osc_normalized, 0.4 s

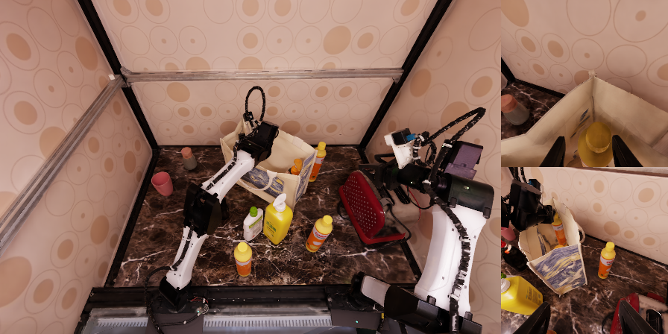R 281 -294 402, 77 48 -43, 52 -86 -3, 67. L 559 72 264, 87 34 -36, 37 -93 1, 47. Camera -129 60 881, 64 -1 -77, -1 -100 0

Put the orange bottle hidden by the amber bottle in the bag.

[0.267, -0.003, -0.205, -0.025, 0.024, -0.011, -0.41, -0.146, 0.022, 0.236, 0.009, 0.030, -0.111, 0.00]
